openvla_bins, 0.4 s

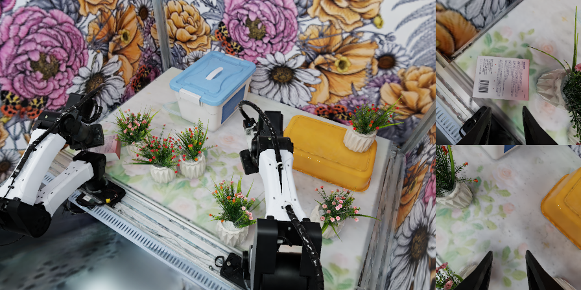R 109 50 836, -8 16 98, 96 -25 11, 46. L -429 -12 968, -11 18 98, 97 -20 14, 45. Camera 810, 0 -69 -73

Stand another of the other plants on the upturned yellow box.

50 153 120 130 67 76 127 128 128 128 128 128 128 120
